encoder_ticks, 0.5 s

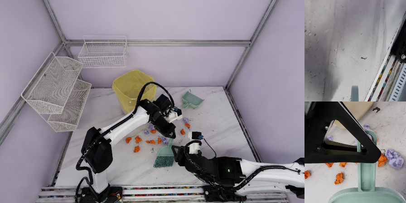R joints 81 53 43 -34 41 68, 150 -63 213, 74 43 -51, 14 -85 -51, 47. L joints -44 105 95 -62 33 0, 225 -48 190, -20 -58 -79, -72 -46 53, 8. Camera -128 71 893, 63 -2 -77, -2 -100 1
2964,2649,2542,1663,2518,2826,47,1542,3241,3134,1340,2429,2049,8

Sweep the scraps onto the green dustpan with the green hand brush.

2901,2698,2582,1602,2530,2827,47,1593,3049,3019,1374,2348,2012,0
